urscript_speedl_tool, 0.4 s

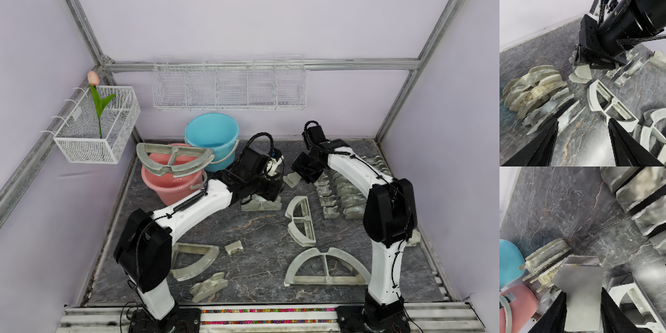R 183 756 587, -26 91 33, 74 41 -54, 40. L 79 677 486, 54 68 49, 75 -13 -65, 65. Camera 864, 0 77 64, 100 0 0

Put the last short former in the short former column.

speedl(in_tool([-0.043, 0.027, -0.035, 0.27, -0.13, 0.31]), a=5) # right
rq_move(255) # right
speedl(in_tool([-0.037, 0.064, 0.003, -0.09, 0.38, -0.60]), a=5) # left
rq_move(73) # left
